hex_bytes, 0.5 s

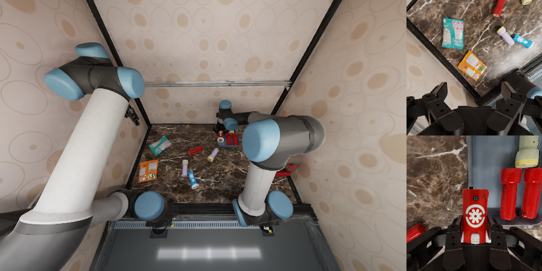R 140 759 646, 0 100 0, 100 0 -7, 34. L -343 416 444, 0 100 0, 77 0 -64, 85. Camera 884, 0 77 64, 100 0 0

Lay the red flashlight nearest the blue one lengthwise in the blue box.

83283980A8017EF7E7FF1800800800800800800001
